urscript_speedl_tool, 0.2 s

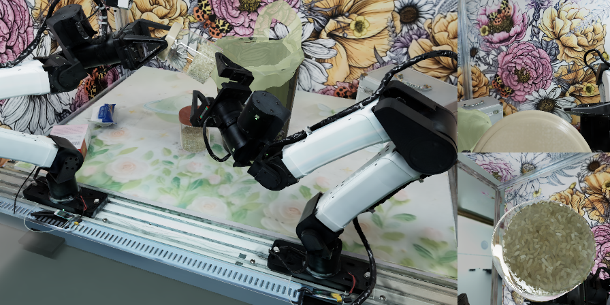R -38 350 765, -38 -35 86, -49 86 13, 95. L -127 292 827, 97 -23 -10, -10 0 -99, 79. Camera 668, 0 57 82, 100 0 0

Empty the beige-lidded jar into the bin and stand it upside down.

speedl(in_tool([-0.009, -0.002, 0.136, 0.01, 0.01, 0.00]), a=5) # right
rq_move(0) # right
speedl(in_tool([0.000, 0.000, 0.000, 0.00, 0.00, 0.00]), a=5) # left
rq_move(153) # left
